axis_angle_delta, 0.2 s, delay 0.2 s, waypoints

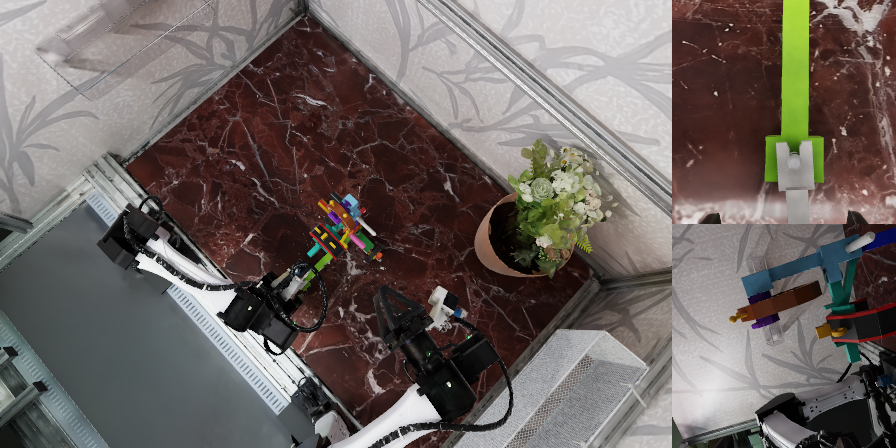R 269 -182 356, 19 97 -14, -27 -9 -96, 46. L 152 -21 92, 50 1 -87, 3 -100 1, 57. Camera 179 -152 1166, 15 15 -98, 71 -70 0

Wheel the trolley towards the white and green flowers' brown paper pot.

right position: 0.0 0.0 0.1; rotation: 0.79 0.60 0.08 0.5; gripper: 4.6
left position: 1.1 -0.5 -1.9; rotation: -0.44 -0.02 -0.90 1.3; gripper: 5.8
